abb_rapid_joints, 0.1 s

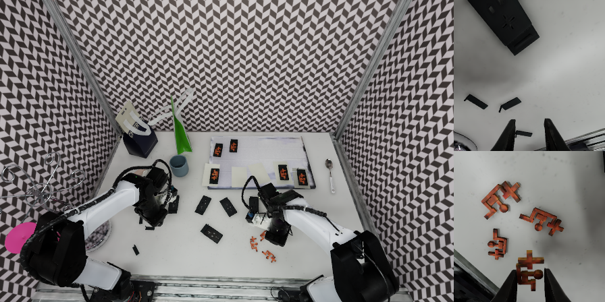R joints 28 83 50 -61 1 -38, 187 -204 56, -6 -4 -100, 92 -39 -4, 25. L joints -18 85 55 -62 -1 13, 222 235 67, -3 3 -100, -52 -85 0, 32. Camera -102 -61 881, 64 5 -77, 6 -100 -2
T_ROB_R: MoveAbsJ [28.5,82.6,50.4,-60.7,0.5,-38.4], vmax, fine, tool0;
T_ROB_R: g_MoveTo 25.1;
T_ROB_L: MoveAbsJ [-18.4,84.7,55.4,-61.9,-1.1,13.3], vmax, fine, tool0;
T_ROB_L: g_MoveTo 32.0;

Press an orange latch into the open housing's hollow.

T_ROB_R: MoveAbsJ [36.8,87.0,55.9,-58.3,0.6,-26.7], vmax, fine, tool0;
T_ROB_R: g_MoveTo 21.9;
T_ROB_L: MoveAbsJ [-16.3,82.5,54.0,-61.3,-0.6,15.5], vmax, fine, tool0;
